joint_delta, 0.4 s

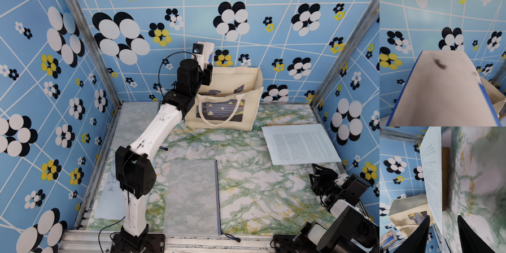R joints -43 65 13 14 -40 64, 266 -411 80, 88 4 -48, -48 -2 -88, 49. L joints -28 114 116 -5 -11 0, 556 53 419, 96 -29 -6, -29 -96 -1, 56. Camera -120 77 893, 61 4 -79, 1 -100 -4

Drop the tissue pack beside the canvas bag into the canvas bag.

R500500500500500500499 L511643668449498486494
